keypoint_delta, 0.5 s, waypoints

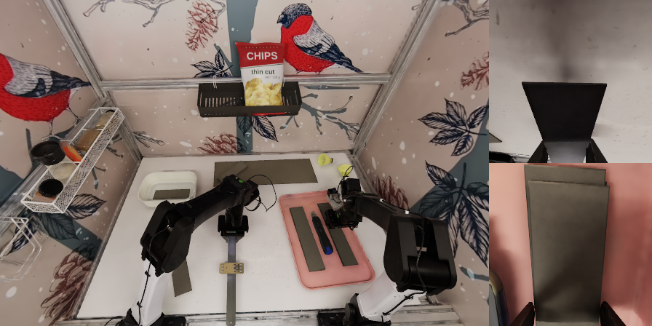R 354 789 398, -1 98 21, 99 -1 12, 50. L -51 747 315, -9 96 -26, 99 10 3, 27. Camera 811, -1 73 68, 100 1 0

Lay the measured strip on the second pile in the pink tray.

R500498502508497507487498505 L500500500486499499514501500
